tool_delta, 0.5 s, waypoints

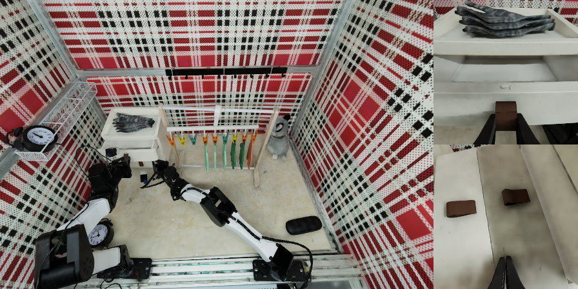R -336 795 600, -68 -9 73, 20 -98 7, 0. L -420 684 521, 2 23 97, 100 -1 -1, 20. Camera 885, 0 75 67, 100 0 0

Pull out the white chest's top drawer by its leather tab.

R480504501500494500500 L508504498497504501480
